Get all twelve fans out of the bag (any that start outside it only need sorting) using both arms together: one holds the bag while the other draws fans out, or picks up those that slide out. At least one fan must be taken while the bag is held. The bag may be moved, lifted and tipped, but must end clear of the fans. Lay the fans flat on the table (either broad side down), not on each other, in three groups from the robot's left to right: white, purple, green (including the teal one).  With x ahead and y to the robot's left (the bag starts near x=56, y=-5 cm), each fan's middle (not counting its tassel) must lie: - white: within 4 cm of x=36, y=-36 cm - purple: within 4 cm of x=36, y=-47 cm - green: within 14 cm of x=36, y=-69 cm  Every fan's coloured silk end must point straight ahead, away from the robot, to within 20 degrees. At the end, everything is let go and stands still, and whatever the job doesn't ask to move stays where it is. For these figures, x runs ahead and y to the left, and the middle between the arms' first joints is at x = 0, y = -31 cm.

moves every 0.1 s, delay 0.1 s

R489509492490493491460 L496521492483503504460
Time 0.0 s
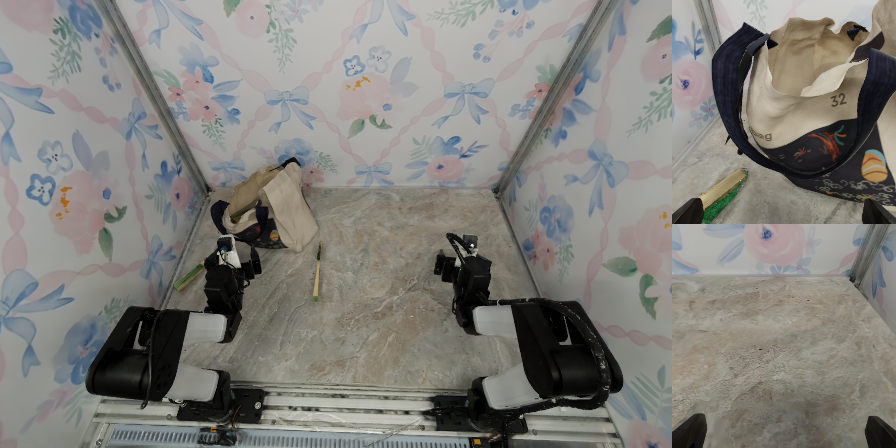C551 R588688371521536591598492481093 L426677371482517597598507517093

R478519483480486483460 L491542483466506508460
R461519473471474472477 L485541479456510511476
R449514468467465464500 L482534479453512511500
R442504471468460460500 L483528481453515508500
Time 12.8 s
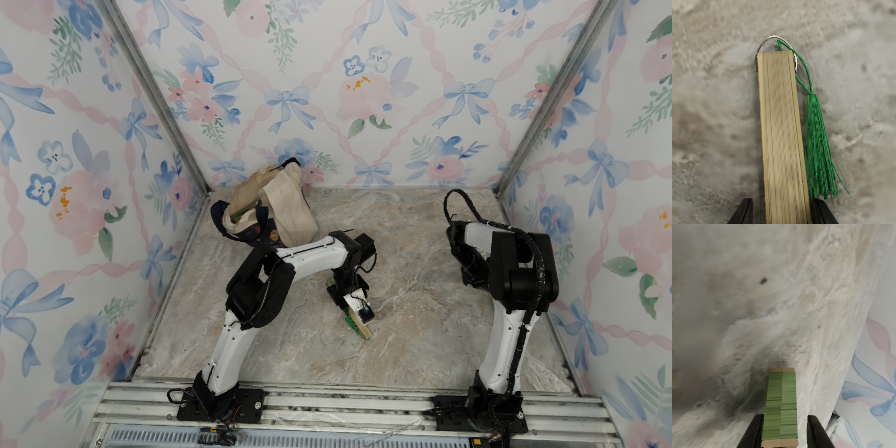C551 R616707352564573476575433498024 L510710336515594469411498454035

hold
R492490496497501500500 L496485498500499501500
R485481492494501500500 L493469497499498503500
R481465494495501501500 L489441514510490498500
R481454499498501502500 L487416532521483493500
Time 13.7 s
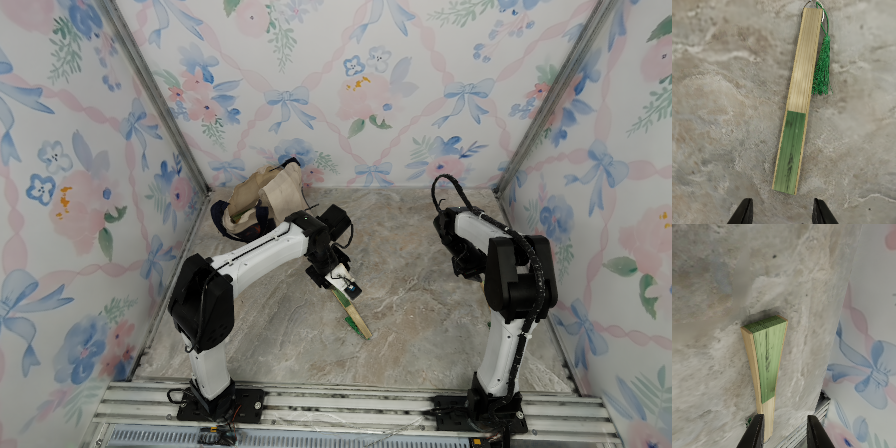C551 R603691353563576484577436500024 L497682346530595502429523434035

R407483478514484524500 L435449561543447482524
R406494477512484525500 L435447561544447480524
R407497480511484527524 L435444560546447476513
R405497482512483528524 L434439558549448473500
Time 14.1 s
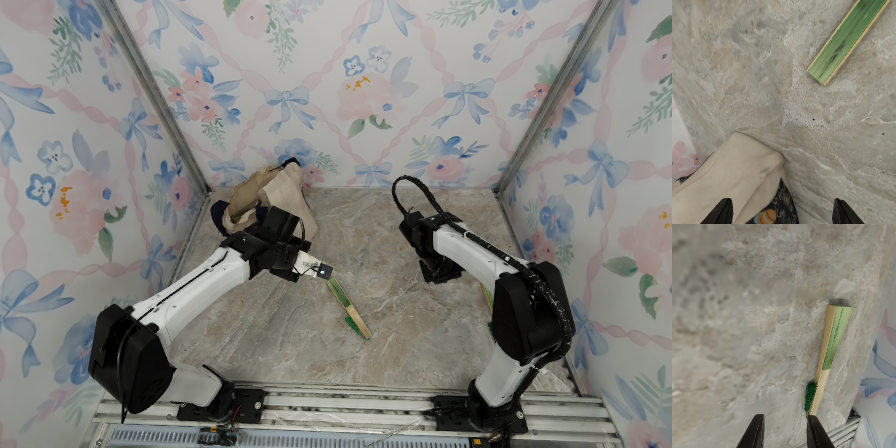C551 R574685348548587508587451510029 L474672359529583548471556422059

R403497484511482530513 L433440554551449470500
R401498485509481531500 L431438551553450468500
R400500485507480532500 L433446544551454470500
R399501485506479533500 L434452536549457471500
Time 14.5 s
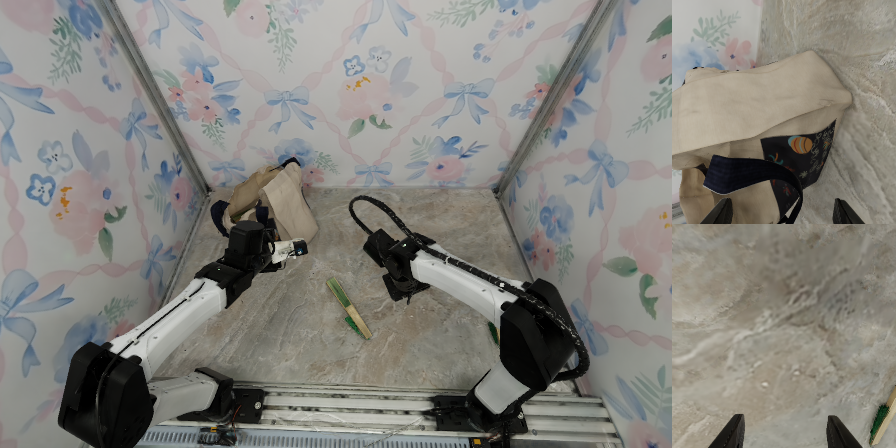C551 R544686341523594524591471528047 L454667371511555583519581444059

R405503484504479531500 L451470523536468480500
R409503484502480529500 L465488513523477488500
R434502488501485521500 L481485507516486492500
R457505491499489513500 L487479505514490494500
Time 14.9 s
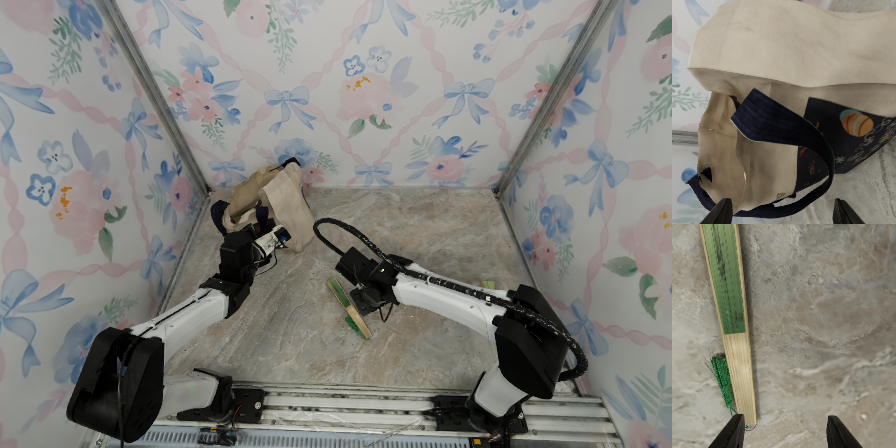C551 R518690335494596529588491547047 L441669377492537593542585469059

R477502496499494508500 L490474504514492495500
R486499499499496506500 L492475503513493496500
R489497500500496505500 L492477503512494496500
R490497500500496505500 L493479502511494496500
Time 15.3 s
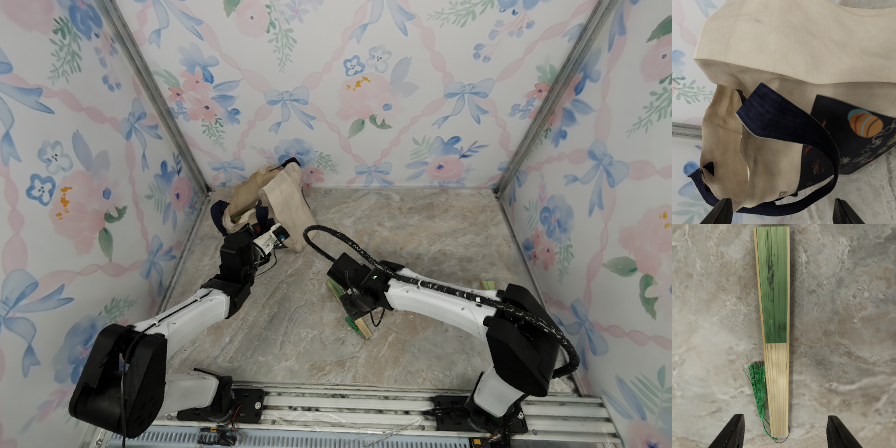C551 R513691333488595527586496551047 L440668378490534593544586473059

R491497500500497504500 L494481502510495497500
R491497500500497504500 L496484501508497497500
R492496500500497504500 L498486501507498498500
R494497500500498503500 L500489501505500499500
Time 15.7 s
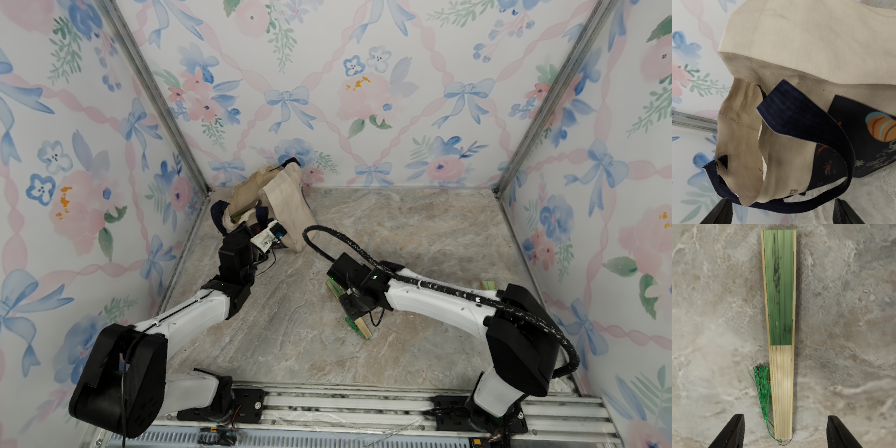C551 R511691333486595527585498552047 L438666378486529595547586480059

R496497501 L500492500503500499500
R498498501 L501497500
R499498501
R500498501
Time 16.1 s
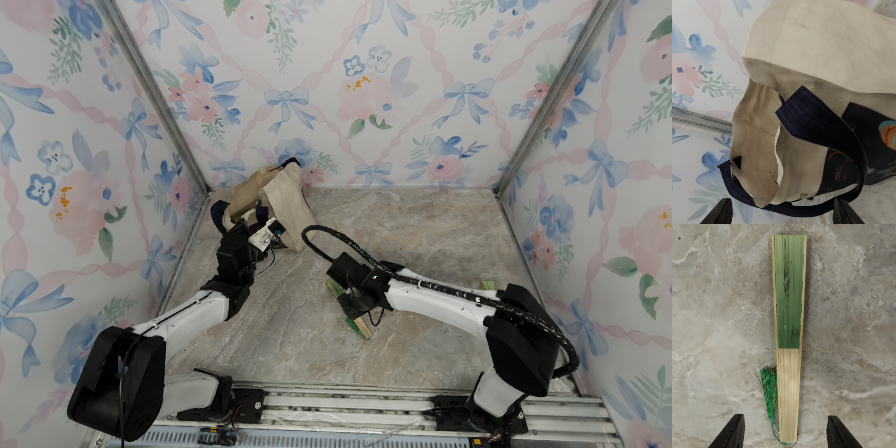C551 R510691333483595526585500553047 L438663379486525596549586484059

R500498501 L501502500
R500498501 L501502500
R500498501
R500498501 L501502500
R500498501
R500498501
R500498501
R500498501
R500498501
R500498501
R500498501
R500498501
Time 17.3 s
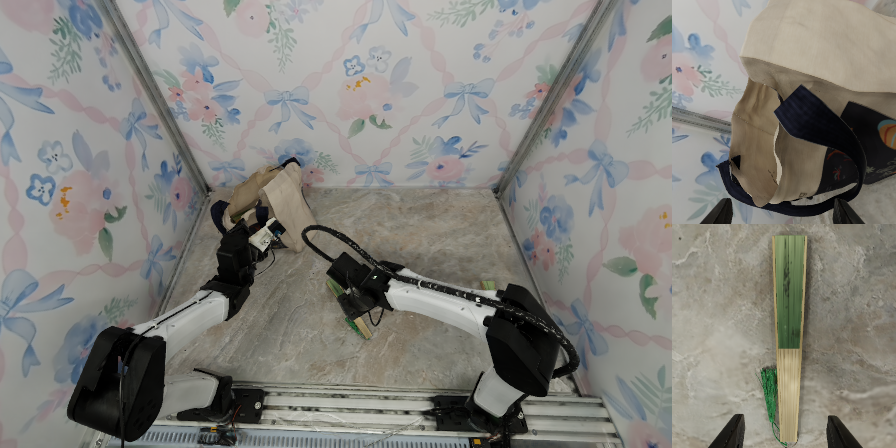C551 R510691333483595526585500553047 L438663379486526596549586484059

hold
hold
hold
hold
R492513511502500502508 L496502510501501500490
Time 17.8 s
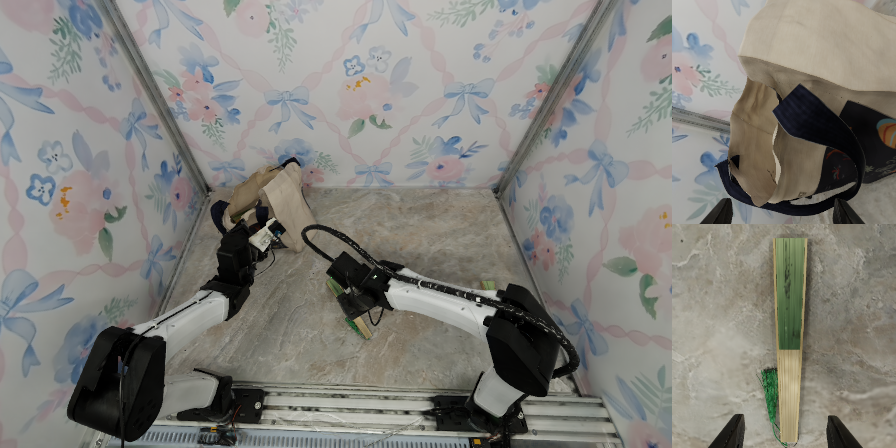C551 R510691333483595527585500553047 L438664379486526595548586484059

R484526523503500503508 L492506520501502500490
R482539525503499503500 L489509531501501500494
R486548524501500501500 L489505538502502501500
R493541515500499500500 L494498539504502501500
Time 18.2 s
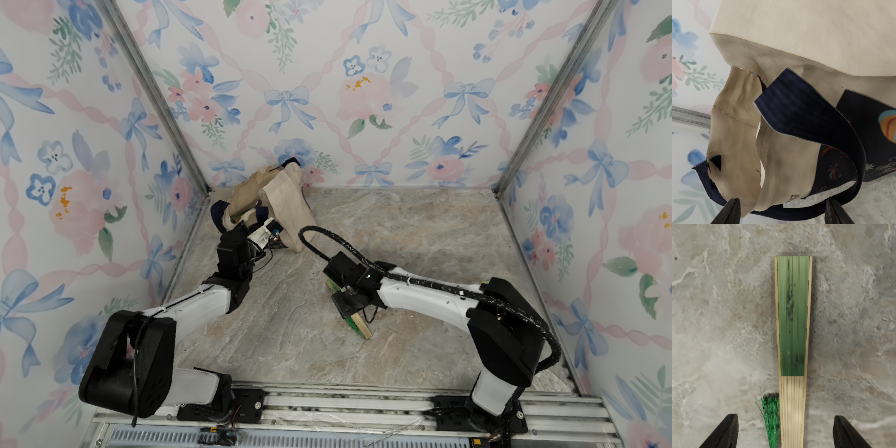C551 R506697338481594528585501553055 L435669383485531594549585480050

R498535507 L495494538505502501500
R502528501499499499500 L498491532506502501500
R504525498 L498490528506502501500
R504523498 L498490518505502501500
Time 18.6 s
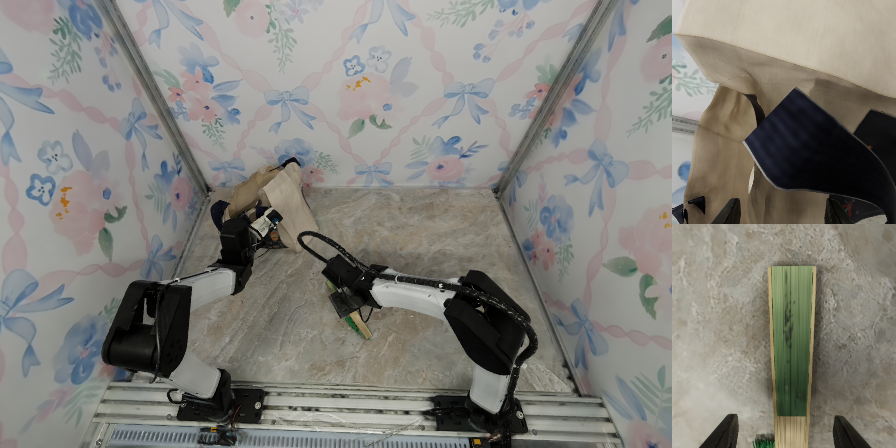C551 R505704341481594530585501553055 L433671394485530594549585481050

R505524497498499498500 L499490512504502501500
R505525497497499497500 L500491507504501501500
R506525496497499497500 L501492506503501501500
R507523495497499497500 L500493506503501501500
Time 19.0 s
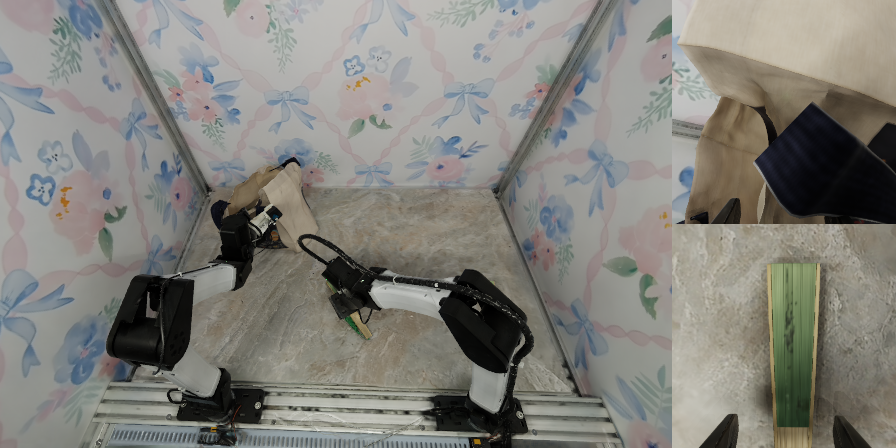C551 R505707341481594530585501553055 L433670396485529595549585482050

R508520495497499497500 L500493506503501501500
R507517495497499497500 L500495505
R507517496497499497500 L500497503
R507517496497499497500
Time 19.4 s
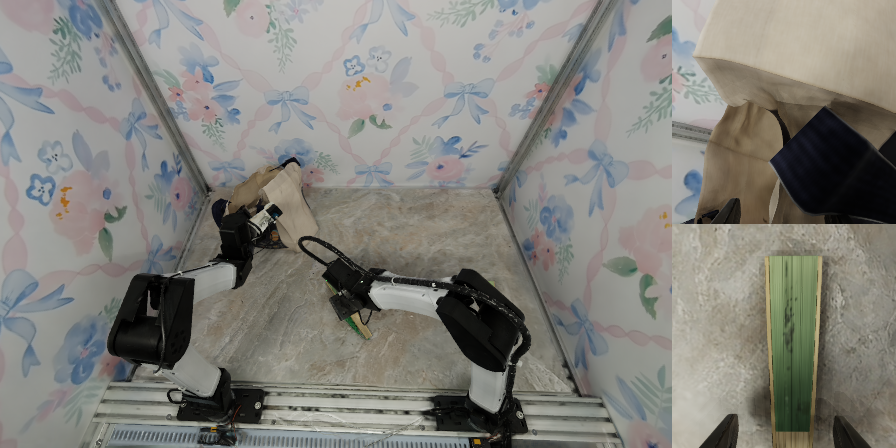C551 R505708341481594529585501553055 L433669397486527595548586483050

R507517496497499497500
R507516496497500497500
R506514496497500498500
R504508497
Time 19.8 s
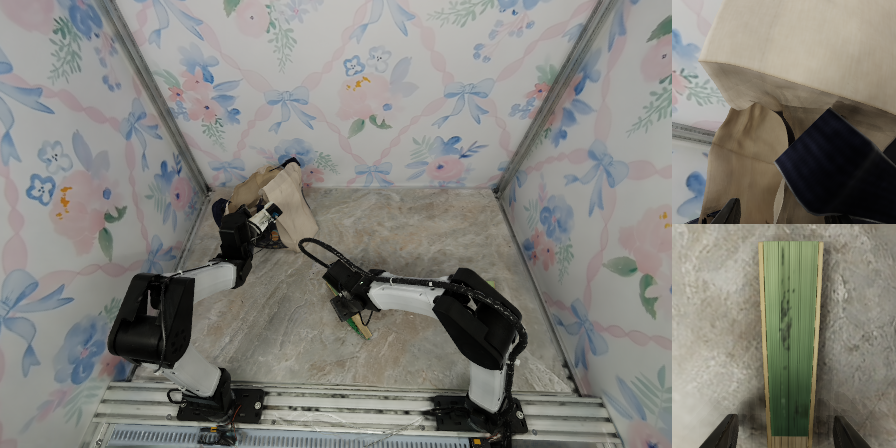C551 R506711340483595528585500553055 L433668398486526596548586484050

R501503499
hold
R501501499
R501501498
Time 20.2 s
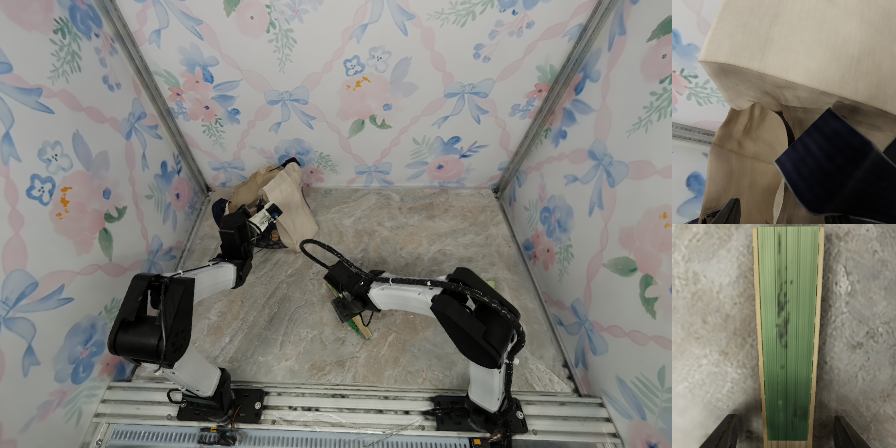C551 R506712340482595527585500553055 L433668398486526596548586484050

R501501499
R501501499500500499460 L500501500500500500460
R501501499500500499460 L500501500500500500460
R502501499500500499474 L500501500500500500469
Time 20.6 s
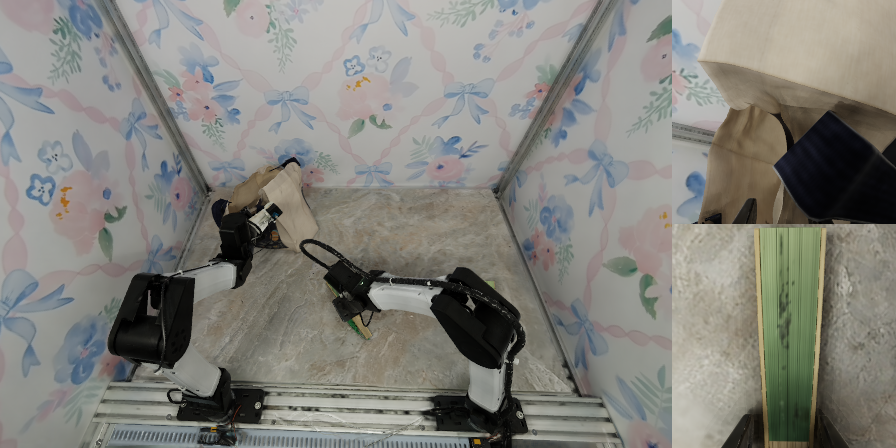C551 R506712340482595527585501553031 L433669398486526596548586484021

R502501499500500499485 L500500500500500500489
R502501499500500499485 L499500500500500500494
R502501499500500499485 L500499500500500500494
R502501499 L500499500500500500494
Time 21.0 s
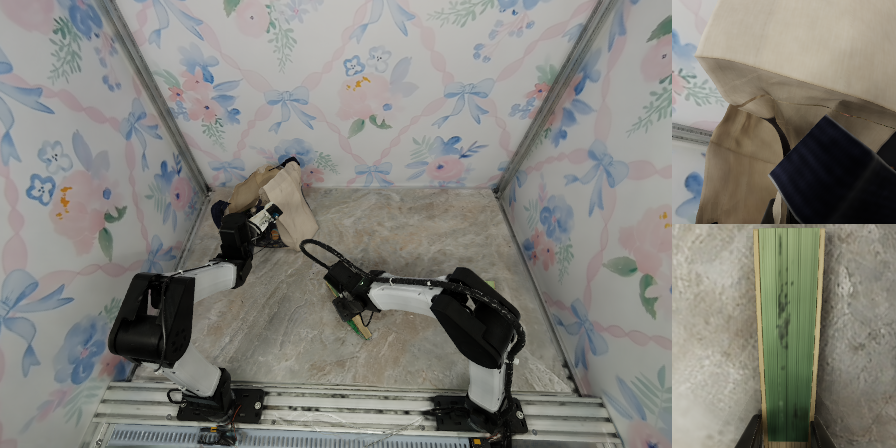C551 R506712340482595527585501553026 L433669398486526595548586483006

R502501499 L500500500
R502501499 L500499500
R502501499 L500499499
R502501499
L500500500
hold
R502501499
R502501499
R507489495498500497490
R513478491496500494490
R512455493497500496490
R509433496499501498490
R522426504503505503490
